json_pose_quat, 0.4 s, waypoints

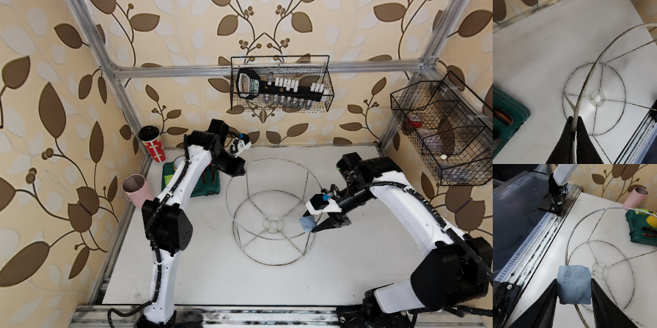R 213 -145 238, -13 76 -63, 97 23 8, 43. L 453 38 196, 16 -50 -85, -71 -66 26, 4. Camera -107 42 879, 66 -3 -75, -9 -100 -4
{"right": {"position": [0.213, -0.145, 0.238], "rotation": [0.313, -0.546, -0.721, -0.291], "gripper": 0.043}, "left": {"position": [0.453, 0.038, 0.196], "rotation": [0.213, 0.894, -0.353, 0.174], "gripper": 0.004}}

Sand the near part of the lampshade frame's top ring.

{"right": {"position": [0.212, -0.148, 0.227], "rotation": [0.322, -0.549, -0.718, -0.281], "gripper": 0.000}, "left": {"position": [0.454, 0.038, 0.197], "rotation": [0.213, 0.893, -0.354, 0.177], "gripper": 0.000}}
